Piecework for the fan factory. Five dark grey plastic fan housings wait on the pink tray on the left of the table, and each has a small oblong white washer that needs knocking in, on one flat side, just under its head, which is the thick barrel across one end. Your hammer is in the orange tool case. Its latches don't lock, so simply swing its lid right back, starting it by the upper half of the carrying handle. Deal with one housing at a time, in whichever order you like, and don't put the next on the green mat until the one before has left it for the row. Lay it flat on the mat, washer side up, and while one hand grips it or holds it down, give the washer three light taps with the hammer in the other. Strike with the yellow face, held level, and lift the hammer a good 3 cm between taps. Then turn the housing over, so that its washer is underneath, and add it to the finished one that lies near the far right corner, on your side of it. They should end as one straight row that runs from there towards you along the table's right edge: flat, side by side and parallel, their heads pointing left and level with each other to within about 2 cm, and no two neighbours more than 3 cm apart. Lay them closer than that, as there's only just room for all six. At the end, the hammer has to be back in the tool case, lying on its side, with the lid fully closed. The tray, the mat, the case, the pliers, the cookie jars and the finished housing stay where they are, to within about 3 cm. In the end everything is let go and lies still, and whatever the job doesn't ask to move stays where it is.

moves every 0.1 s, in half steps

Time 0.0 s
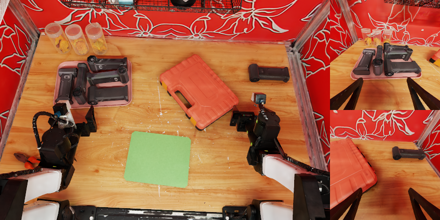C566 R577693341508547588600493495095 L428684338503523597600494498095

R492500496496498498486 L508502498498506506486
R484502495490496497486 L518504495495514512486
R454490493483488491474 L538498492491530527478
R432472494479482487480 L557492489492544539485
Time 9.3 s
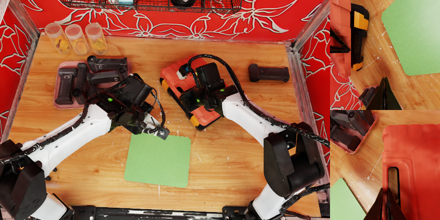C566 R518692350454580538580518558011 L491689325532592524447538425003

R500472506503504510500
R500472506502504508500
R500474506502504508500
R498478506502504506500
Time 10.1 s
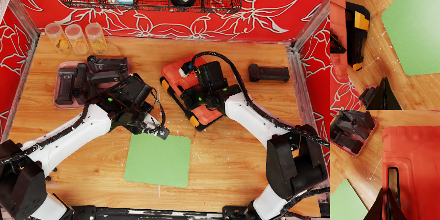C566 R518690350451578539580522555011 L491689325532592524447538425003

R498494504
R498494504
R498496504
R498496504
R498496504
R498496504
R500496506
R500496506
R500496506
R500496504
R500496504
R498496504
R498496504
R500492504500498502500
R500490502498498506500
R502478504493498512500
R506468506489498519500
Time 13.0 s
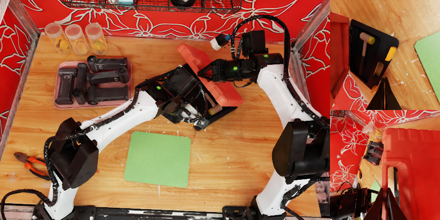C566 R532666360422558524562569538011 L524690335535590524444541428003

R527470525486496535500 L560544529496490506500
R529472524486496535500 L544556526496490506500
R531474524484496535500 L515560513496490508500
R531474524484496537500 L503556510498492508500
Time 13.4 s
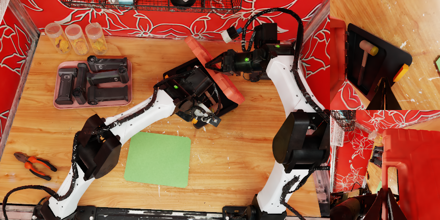C566 R537662364417550523555577532011 L533697339534591524445540427003

R533478524484496537500 L494542506500492506500
R535480520482494537500 L494532508502492502500
R533482520482494537500 L492530506500494502500
R533486518482494537500 L490534503498494504500
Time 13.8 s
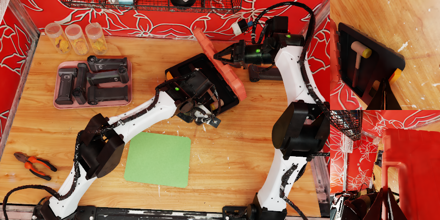C566 R544659371412542521546585526011 L534701339534591524445540426003

R527492511484494533500 L490528503498494504500
R520494507486494531500 L488528501498494506500
R510498497489494525500 L484528497496494506500
R504500494491496523500 L484530497496494508500
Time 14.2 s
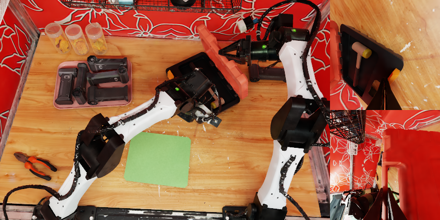C566 R548658374409536520540589523011 L535701340535590525446541427003

R501500490493496520500 L482530495496494508500
R499500490493496520500 L482530495496494508500
R499500490493496520500 L482528495496494508500
R499502490493496520500 L482526493494496508500
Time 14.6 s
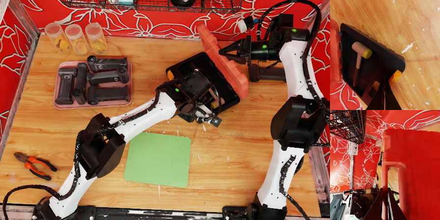C566 R549657374409536520540589522011 L535702341535590527447543427003

R499502490493496518500 L481524491492496508500
R496502492493496516500 L483520491492498508500
R492500492495494514500 L487516491494500506500
R490500493495494512500 L487516491494500506500
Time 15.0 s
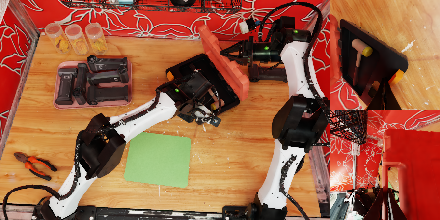C566 R550658374407533519536591521011 L534702341534590527448542426003

R490498495497496510500 L489516491494500506500
R492496496 L491514490494502506500
R494496498 L494512492496502504500
R496496498 L494512492
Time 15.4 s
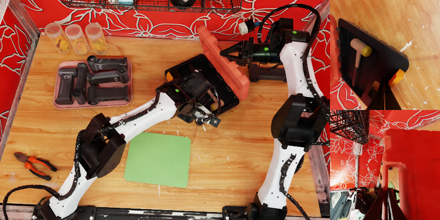C566 R549658373406529518532592521011 L534703340533590527447541426003

L494510492
L494510494
L494510494
R500500500 L496510494
L498512494
R500502500 L495514490
R500504500 L495516488
L493516482
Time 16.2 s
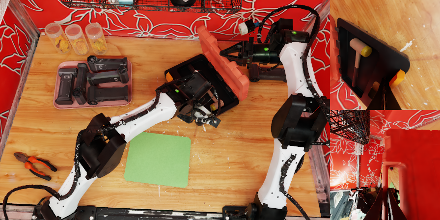C566 R549658373405527517531593520011 L534703341534590527448542426003

L491516476
R502504500 L488516467
L488514459494500504500
L485516455492500506500
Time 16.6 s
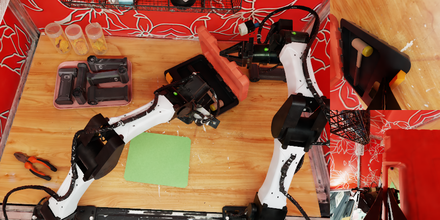C566 R549658373405526517530594519011 L533703340535589530449545427002

R502502502502500494500 L485516451490502509500
R502502502504500494500 L487516453488502509500
R502502502504500494500 L487518455486502509500
R504502504504500494500 L488518457486504509500
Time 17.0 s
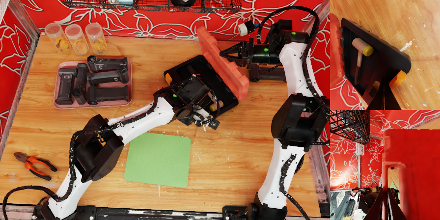C566 R549658373405526517529594519011 L533703340535588532450546427002

R504502504504502494500 L488518457484504509500
R502502504504500494500 L490516457484504509500
R502504504504500494500 L490516457486504509500
R502504504504500494500 L490516457486504509500
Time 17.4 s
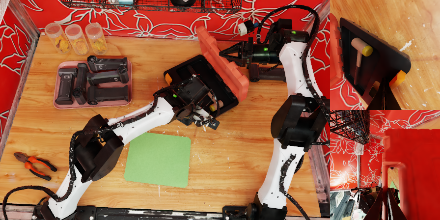C566 R548657373405528516531593519011 L533703340535588531449546427002

R502504504 L490516457486504509500
R502506506 L490516459486504507500
R502506506 L490516459486504507500
R502506506 L490516459486504507500
R502506506 L490516459484504509500
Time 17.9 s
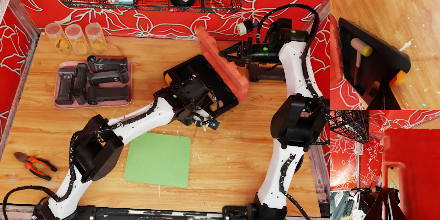C566 R548657372405528516531593519011 L533703340535588532449546427002

R502506506 L490514459486504509500
R502506506 L490514459486504509500
R502506506 L490514459486504507500
R502504506 L490516459484504507500
R502504504502502500517 L490516459484504509500
R502504504502502500517 L490514459486504509500
R500504500498500502511 L490516457484504509500
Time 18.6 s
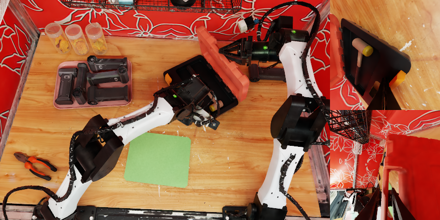C566 R549657375406529519534590527027 L533703340535588532449546427002

R497506488486500505500 L490516459484504509500
R497506484482500505500 L490516459484504509500
R497506486482500505500 L490516459484504509500
R499506488486500505500 L490516459484504509500
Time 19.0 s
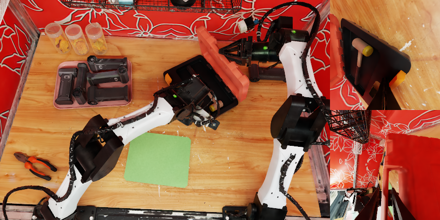C566 R549657374406529518533591525027 L533703340535588532449546427002

R500504492490500505500 L490516459486504509500
R504502498496502504500 L490516459486504509500
R508500502498504504500 L490516459484504509500
R520496501502510506500 L490516459484504509500
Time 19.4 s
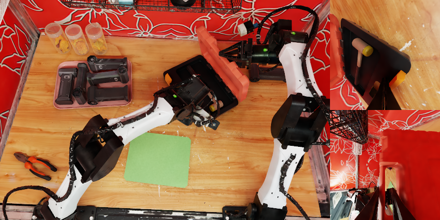C566 R549659373406529517532593520027 L533703340535588532449546427002

R530482502510516505500 L490516459486504509500
R548480499514524501500 L490516459486504507500
R560476505516530501500 L490516459484504509500
R564462500522532495500 L490516459484504509500
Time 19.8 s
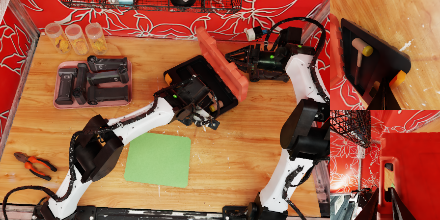C566 R555659370407524527529594516027 L533703340535588532449546427002

R568452496524532491500 L490516459486504507500
R553422479533526478511 L490516459486504507500
R536400460540520468511 L490516459486504507500
R520392437549514451514 L490516459484504509500
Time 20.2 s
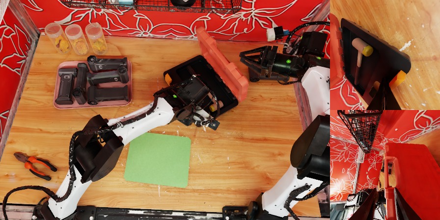C566 R564649365413527542539589522039 L533703339535588532449546427002

R517398417555512437508 L490516459484504509500
R517428411556510425512 L490516459484504509500
R519456411554510419508 L490516459484504509500
R522486423551510413511 L490516459486504509500
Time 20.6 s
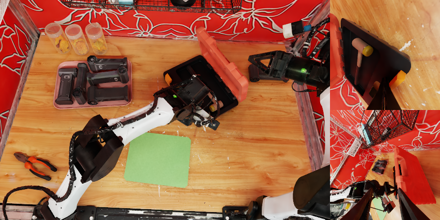C566 R564635349426539555565563542054 L533703339535588532449546427002

R526502436549510411507 L490516461486504507500
R527514452547508407500 L490516461486504507500
R528518464547506405500 L490516459486504507500
R525536479547506405500 L490516459486504507500
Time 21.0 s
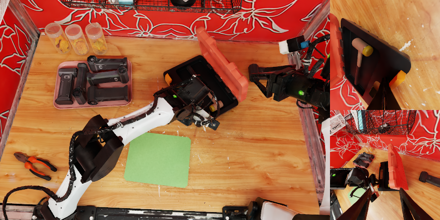C566 R566636339444551565583527549058 L533703339535588532449546427002

R528548490547506405500 L490516461484504509500
R526562505541506416500 L490516461484504509500
R527562517540506426500 L490516461484504509500
R525546523533506446500 L490516461486504507500
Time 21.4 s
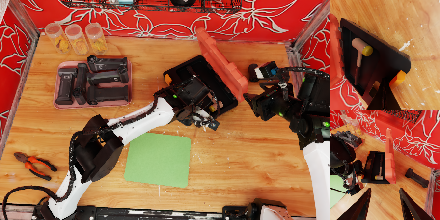C566 R566653334466561571584486553058 L533703339534589531449546427002

R521528523528506460500 L492516460486504507500
R520492527527506474500 L492516460486504507500
R513474523525504483500 L492516460486504507500
R509468522521504489500 L492516460486504507500
